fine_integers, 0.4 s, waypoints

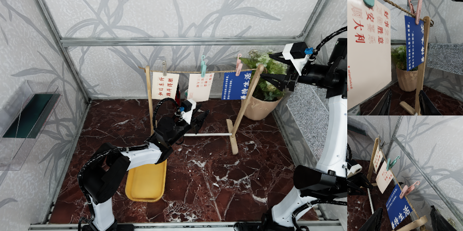R 380 -253 514, 60 77 -20, 76 -47 45, 68. L 389 -71 300, 62 -76 19, -78 -62 4, 40. Camera -123 50 886, 64 0 -77, -1 -100 0
37969,-25322,51365,-17248,-14372,-17863,6817,38940,-7064,30025,15043,-6803,17907,3975

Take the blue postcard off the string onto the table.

37770,-25330,51167,-17173,-14332,-17713,6792,38787,-9410,31529,13968,-7241,17739,3968
